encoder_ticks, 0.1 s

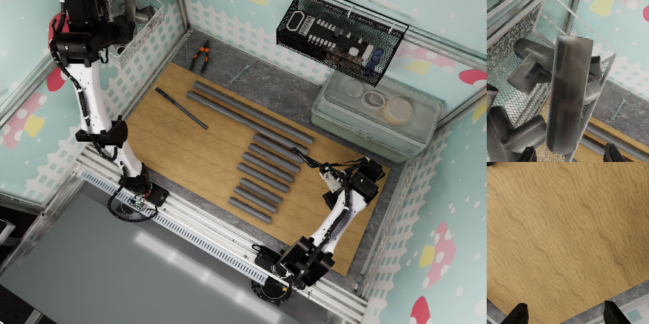R joints -12 87 80 -77 -5 -70, 275 -347 162, 11 7 -99, 85 -52 6, 59. L joints 27 103 151 -86 10 -8, 353 463 443, 75 23 -61, 44 -87 21, 45. Camera -76 -184 1206, 28 16 -95, 49 -87 0
1914,3037,2953,1171,1988,1252,59,2352,3214,3763,1069,2159,1961,45

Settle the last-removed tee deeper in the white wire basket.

1914,3037,2953,1171,1988,1252,60,2352,3214,3761,1071,2159,1961,52
